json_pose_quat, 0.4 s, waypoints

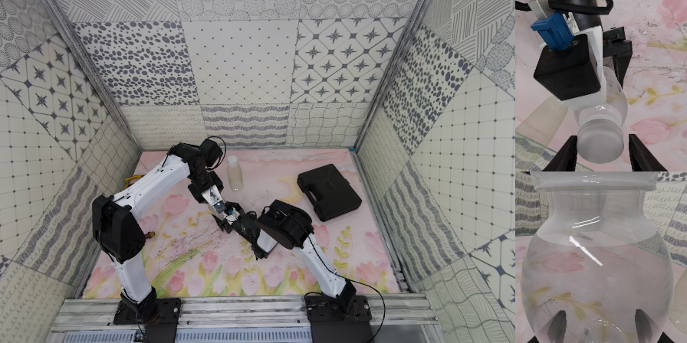R 347 99 62, 66 75 -5, 74 -65 14, 62. L 335 112 176, 10 -9 -99, -56 82 -13, 46. Camera -129 -58 879, 63 0 -77, -1 -100 -1
{"right": {"position": [0.347, 0.099, 0.062], "rotation": [0.238, -0.637, -0.343, -0.648], "gripper": 0.062}, "left": {"position": [0.335, 0.112, 0.176], "rotation": [0.036, -0.295, 0.953, -0.059], "gripper": 0.046}}

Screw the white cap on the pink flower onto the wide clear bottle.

{"right": {"position": [0.348, 0.097, 0.060], "rotation": [0.235, -0.641, -0.339, -0.647], "gripper": 0.056}, "left": {"position": [0.335, 0.113, 0.186], "rotation": [0.036, -0.310, 0.948, -0.063], "gripper": 0.052}}
